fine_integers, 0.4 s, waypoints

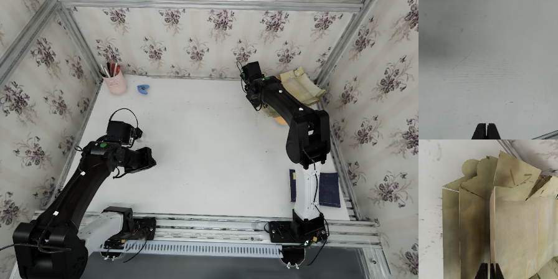R 531 -214 125, 57 -39 -72, 34 -69 64, 2. L 208 218 111, 27 -41 -87, 10 -89 45, 0. Camera -118 15 832, 51 0 -86, 2 -100 1
53076,-21447,12478,23734,7156,6262,166,20848,21821,11109,26631,2189,3398,0

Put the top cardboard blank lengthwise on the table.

52432,-20589,16759,20747,6839,6543,0,20852,21821,11120,26639,2207,3421,0
